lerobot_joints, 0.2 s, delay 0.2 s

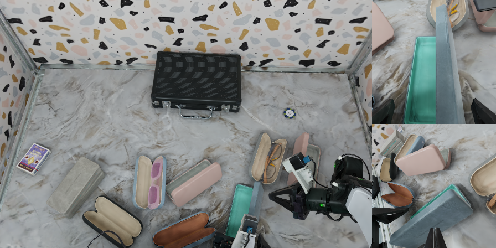R joints -16 86 43 -47 -57 -46, 249 -227 110, 22 81 -54, 60 -55 -57, 0. L joints -87 126 81 -21 -51 -59, 165 -148 53, 80 -20 -57, -24 -97 0, 91. Camera -12 -9 933, 50 2 -87, 3 -100 0
{"right_j1.pos": -15.7, "right_j2.pos": 86.0, "right_j3.pos": 42.8, "right_j4.pos": -47.0, "right_j5.pos": -57.2, "right_j6.pos": -45.9, "right_grip.pos": 0, "left_j1.pos": -86.6, "left_j2.pos": 126.1, "left_j3.pos": 80.8, "left_j4.pos": -20.7, "left_j5.pos": -50.5, "left_j6.pos": -59.3, "left_grip.pos": 99}

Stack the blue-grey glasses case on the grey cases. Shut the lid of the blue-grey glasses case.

{"right_j1.pos": -14.0, "right_j2.pos": 89.7, "right_j3.pos": 38.2, "right_j4.pos": -38.6, "right_j5.pos": -57.8, "right_j6.pos": -42.6, "right_grip.pos": 0, "left_j1.pos": -86.2, "left_j2.pos": 129.7, "left_j3.pos": 78.0, "left_j4.pos": -14.0, "left_j5.pos": -49.7, "left_j6.pos": -58.2, "left_grip.pos": 100}
